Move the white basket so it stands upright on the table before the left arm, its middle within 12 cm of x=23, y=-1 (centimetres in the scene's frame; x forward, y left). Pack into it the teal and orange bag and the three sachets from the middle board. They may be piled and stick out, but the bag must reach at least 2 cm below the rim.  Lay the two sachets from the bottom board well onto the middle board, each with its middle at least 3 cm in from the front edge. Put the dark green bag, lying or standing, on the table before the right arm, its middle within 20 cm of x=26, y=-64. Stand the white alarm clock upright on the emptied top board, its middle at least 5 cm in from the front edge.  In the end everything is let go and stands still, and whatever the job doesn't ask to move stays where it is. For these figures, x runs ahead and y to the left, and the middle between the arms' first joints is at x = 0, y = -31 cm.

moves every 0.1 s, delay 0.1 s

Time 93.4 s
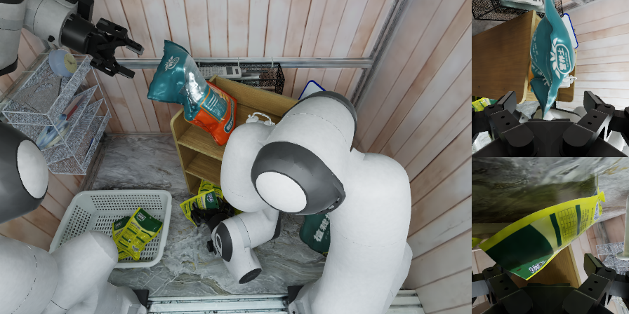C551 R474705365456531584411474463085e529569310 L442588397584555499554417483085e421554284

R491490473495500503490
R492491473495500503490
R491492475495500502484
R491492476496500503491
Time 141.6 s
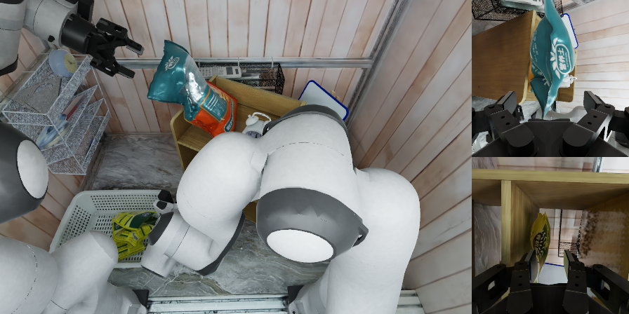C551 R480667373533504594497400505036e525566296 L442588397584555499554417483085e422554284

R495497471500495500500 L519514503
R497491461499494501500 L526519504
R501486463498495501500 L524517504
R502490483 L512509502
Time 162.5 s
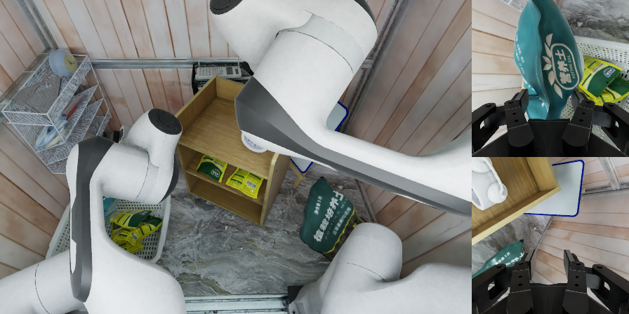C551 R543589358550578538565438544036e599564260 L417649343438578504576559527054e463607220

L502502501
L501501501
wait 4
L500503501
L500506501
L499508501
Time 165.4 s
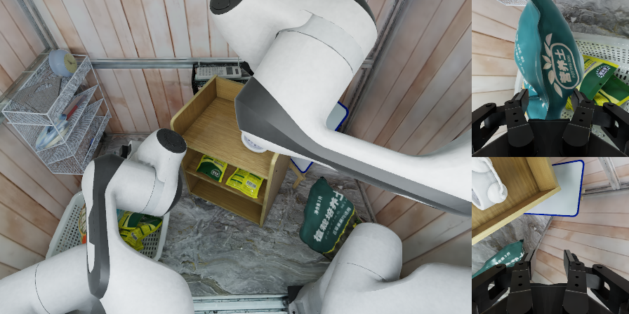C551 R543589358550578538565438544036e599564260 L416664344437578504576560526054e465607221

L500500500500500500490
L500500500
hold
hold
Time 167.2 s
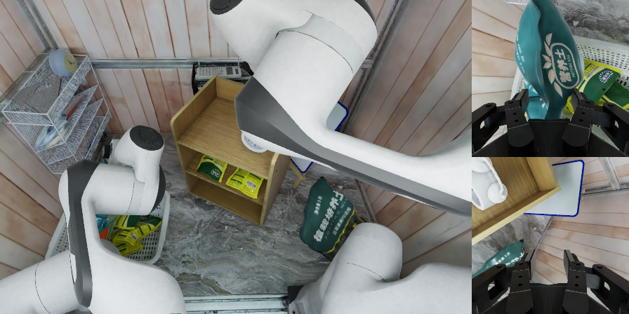C551 R543589358550578538565438544036e599564260 L410663344444582507580552532054e466610221

L500500500
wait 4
L503502501499500502490
L504504502499500503490
L505505502499500503490
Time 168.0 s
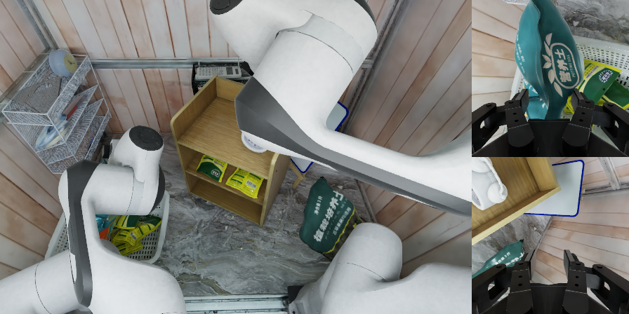C551 R543589358550578538565438544036e599564260 L410663344443582506579553531053e466610221

L504505502499500503490
L505505503498500503490
L505505503498500503490
L504505503499499502490e508504506
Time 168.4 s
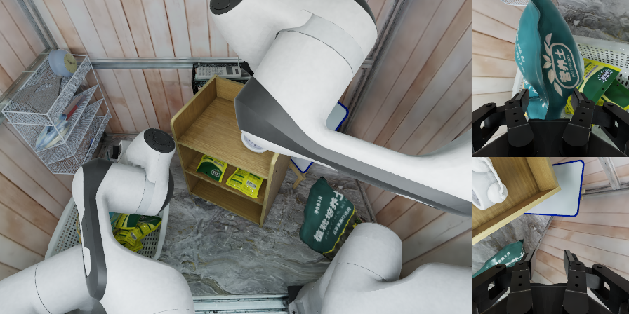C551 R543589358550578538565438544036e599564260 L412665345439579505577557530053e467610223

L505506502499500502490e507507504
L500500500500500500490
L500500500500500500490
hold
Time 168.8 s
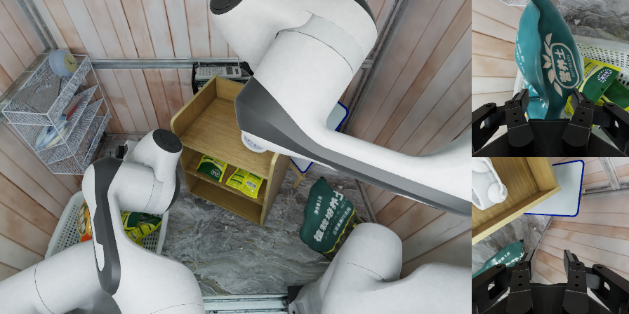C551 R543589358550578538565438544036e599564260 L413665346438578503575559530053e469611224

L501502500
L501500500500500500531
L501499500500500500531
L502499500500500500531
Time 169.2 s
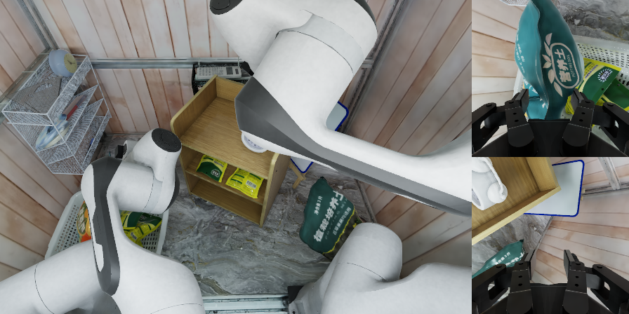C551 R543589358550578538565438544036e599564260 L413665346438578503575559529057e470611224

L502499500500500500524
L511489497500500500515
L521478495500500500506
L527468493
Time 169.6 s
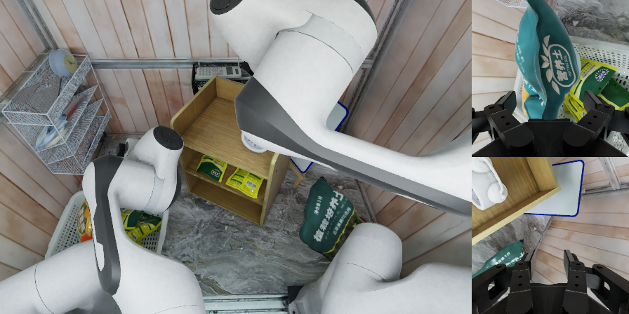C551 R543589358550578538565438544036e599564260 L416662346438578504576559529085e469611224

L523468492
L513463493
L509458492
L504454491e495489500
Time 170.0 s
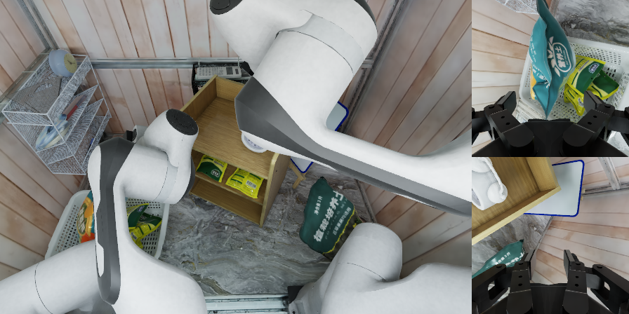C551 R543589358550578538565438544036e599564260 L425647343438578504576559529085e467612222

L502454491e494485501
L500474495
L501493498
L499506500
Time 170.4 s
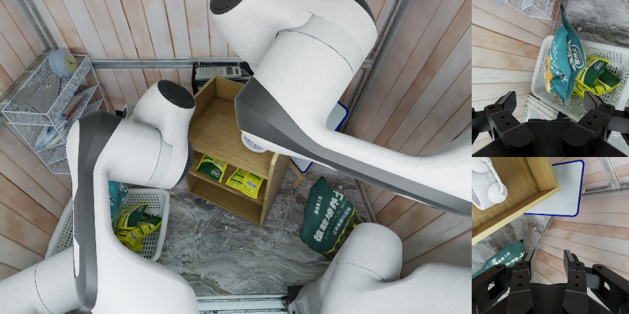C551 R543589358550578538565438544036e599564260 L426632341438578504576558529085e466609222

L500504500
hold
L500502500
hold
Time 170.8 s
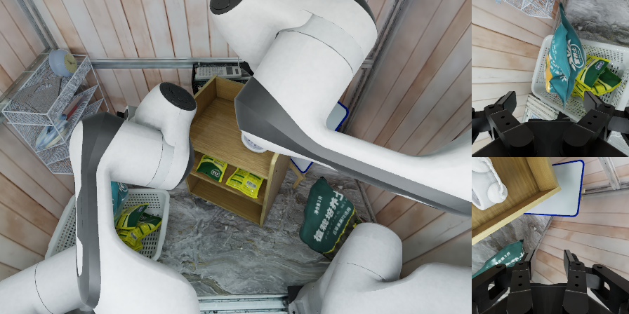C551 R543589358550578538565438544036e599564260 L425633341438578504575559529085e466609222

hold
hold
hold
hold
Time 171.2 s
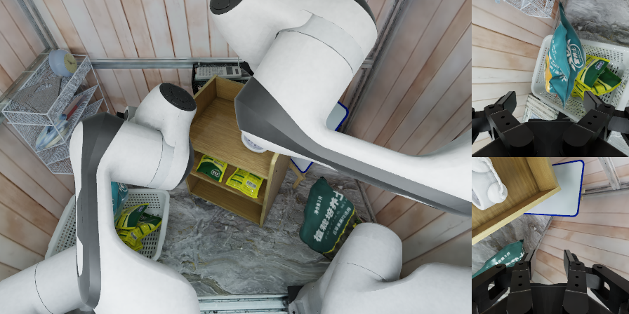C551 R543589358550578538565438544036e599564260 L425633341438578504575559529085e466609222

hold
hold
hold
hold
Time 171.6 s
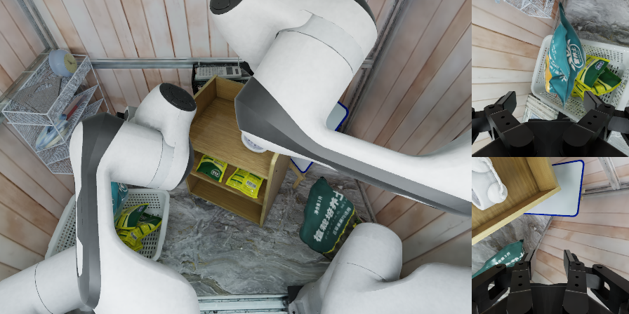C551 R543589358550578538565438544036e599564260 L425633341438578504575559529085e466609222

hold
hold
hold
hold
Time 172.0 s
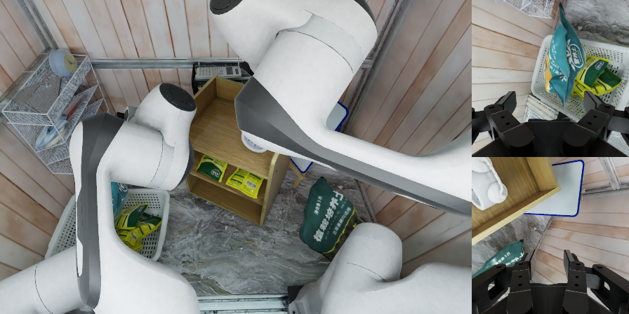C551 R543589358550578538565438544036e599564260 L425633341438578504575559529085e466609222

done
